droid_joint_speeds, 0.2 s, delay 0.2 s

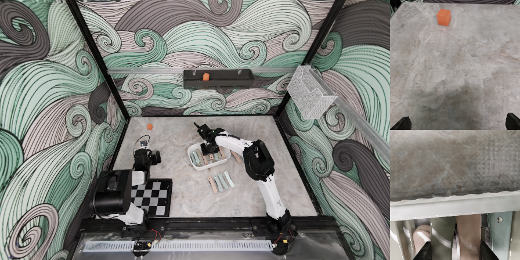R joints 36 131 105 -50 5 23, 405 -21 27, 23 6 -97, 23 -97 -1, 45. L joints 4 89 24 34 -3 -3, 379 332 63, 85 9 -52, 11 -99 1, 93. Camera -125 58 876, 64 0 -76, -1 -100 -1

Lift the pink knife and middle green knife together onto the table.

[0.01, -0.18, 0.35, -0.49, 0.00, 0.01, 1.00, 0.00, 0.00, 0.00, 0.00, 0.00, 0.00, 0.00]
